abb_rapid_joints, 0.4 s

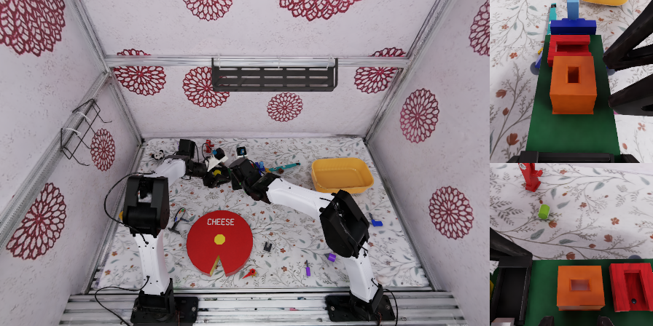R joints 46 122 96 -17 23 24, 438 69 134, 76 21 -62, 25 -97 -4, 28. L joints -4 121 86 -28 54 54, 457 132 106, 21 -83 -51, -96 -26 4, 60. Camera -129 61 885, 64 -1 -77, -1 -100 0
T_ROB_R: MoveAbsJ [46.4,121.7,95.7,-17.1,23.5,24.0], vmax, fine, tool0;
T_ROB_R: g_MoveTo 27.8;
T_ROB_L: MoveAbsJ [-4.4,120.6,85.9,-27.6,54.1,54.0], vmax, fine, tool0;
T_ROB_L: g_MoveTo 59.9;

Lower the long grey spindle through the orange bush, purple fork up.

T_ROB_R: MoveAbsJ [46.4,122.7,95.4,-19.3,22.9,23.6], vmax, fine, tool0;
T_ROB_R: g_MoveTo 28.3;
T_ROB_L: MoveAbsJ [-4.3,119.2,86.0,-26.5,54.4,54.0], vmax, fine, tool0;
T_ROB_L: g_MoveTo 48.3;
